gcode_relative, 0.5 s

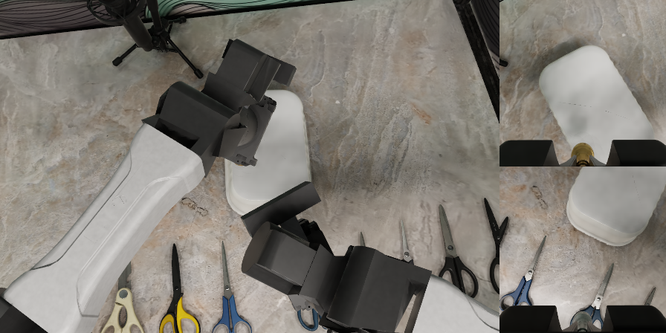R 169 -75 126, 35 12 -93, 36 -93 2, 10. L 376 -11 138, 38 -27 -88, -57 -82 0, 13. Camera 139 6 735, 33 -5 -94, -14 -99 0

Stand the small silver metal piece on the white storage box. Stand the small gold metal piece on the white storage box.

T1 G91 G1 X0.0 Y0.0 Z0.0 A0.0 B0.0 C0.0 S0.0
T2 G91 G1 X-6.2 Y-19.2 Z-13.5 A0.1 B0.0 C-1.2 S0.0
